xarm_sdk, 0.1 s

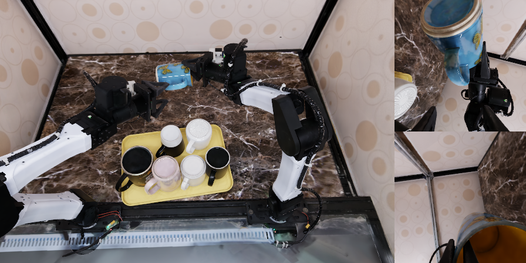R 446 -19 229, 50 86 -13, -16 -6 -99, 11. L 313 47 238, 65 -68 -33, 34 -13 93, 53. Camera -167 -45 821, 51 -1 -86, -3 -100 -1
right.set_servo_cartesian([445.9, -19.3, 228.7, -97.5, 6.3, -31.2])
right.set_gripper_position(102)
left.set_servo_cartesian([312.8, 47.0, 238.2, 109.5, 8.5, 46.8])
left.set_gripper_position(479)

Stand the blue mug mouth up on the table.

right.set_servo_cartesian([471.8, -50.1, 239.0, -105.3, -9.4, -29.7])
right.set_gripper_position(0)
left.set_servo_cartesian([250.5, 97.0, 189.7, 122.8, -2.9, 39.0])
left.set_gripper_position(488)
